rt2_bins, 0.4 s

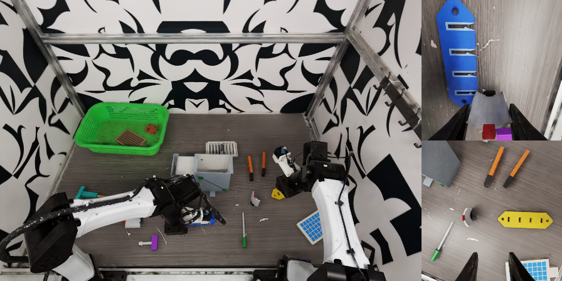R 261 -307 175, 38 17 -91, 42 -91 0, 32. L 163 32 60, 0 -16 -99, -100 -3 1, 44. Camera -108 -57 884, 62 -1 -79, -1 -100 1

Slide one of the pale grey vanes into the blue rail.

0 128 128 128 128 128 128 165 129 128 128 128 127 128 255
